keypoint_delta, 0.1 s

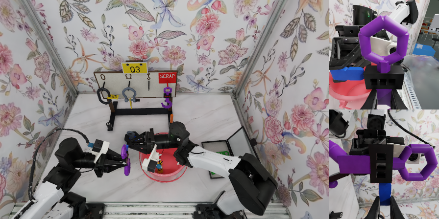R -123 582 314, -99 -6 -13, 5 -100 9, 15. L -145 605 256, 100 4 -2, -1 -10 -99, 20. Camera 880, 1 77 64, 100 -1 0

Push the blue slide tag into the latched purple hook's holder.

R500503501501489503499519501 L500500500500502520500498480
